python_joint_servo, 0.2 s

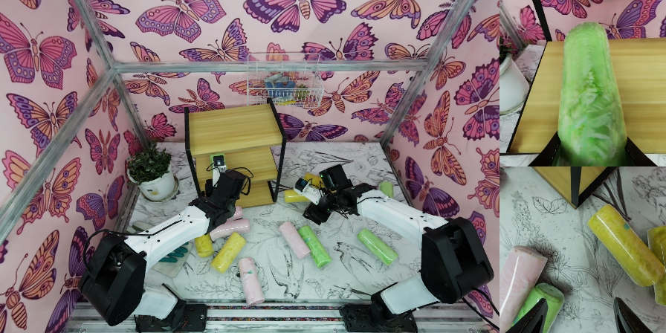R joints 23 88 56 -31 -9 -30, 320 -139 103, 35 33 -88, 80 -59 10, 65. L joints -36 80 51 -8 -40 -23, 372 172 197, 87 17 -47, 17 -98 -3, 42. Camera -129 66 867, 64 1 -77, 0 -100 -1
right.servo_j([0.404, 1.529, 0.972, -0.537, -0.154, -0.516])
right.gripper.move(0.065)
left.servo_j([-0.629, 1.401, 0.890, -0.133, -0.701, -0.410])
left.gripper.move(0.042)

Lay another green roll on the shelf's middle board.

left.servo_j([-0.629, 1.397, 0.893, -0.116, -0.707, -0.411])
left.gripper.move(0.000)
